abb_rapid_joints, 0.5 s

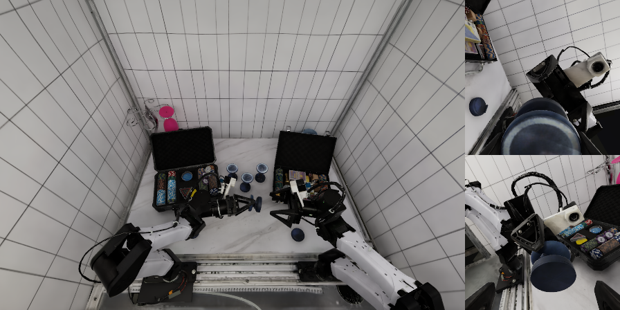R joints 19 46 20 27 -62 20, 175 -87 261, 16 99 -1, 93 -15 -34, 92. L joints -40 73 23 50 42 -75, 190 -5 235, 14 -99 2, -28 -2 96, 61. Camera -122 66 892, 64 -1 -77, -1 -100 0
T_ROB_R: MoveAbsJ [19.5,46.5,20.2,26.9,-61.6,20.3], vmax, fine, tool0;
T_ROB_R: g_MoveTo 91.6;
T_ROB_L: MoveAbsJ [-40.1,72.7,23.0,50.5,41.7,-74.6], vmax, fine, tool0;
T_ROB_L: g_MoveTo 61.0;

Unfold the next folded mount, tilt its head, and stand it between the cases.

T_ROB_R: g_MoveTo 92.4;
T_ROB_L: MoveAbsJ [-40.8,72.1,23.1,55.7,40.3,-76.6], vmax, fine, tool0;
T_ROB_L: g_MoveTo 19.8;
